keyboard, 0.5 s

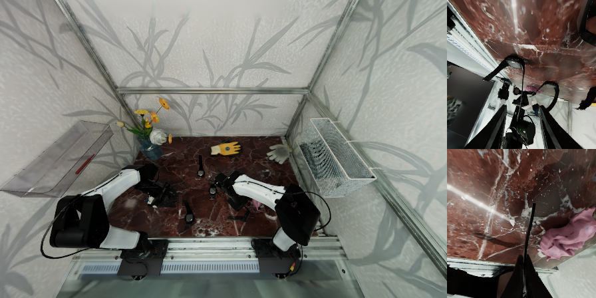R 96 729 237, 28 96 0, 73 -22 64, 3. L -244 684 238, 71 67 -22, 2 28 96, 47. Camera 800, 0 77 64, 100 0 0

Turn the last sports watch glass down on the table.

R> x3
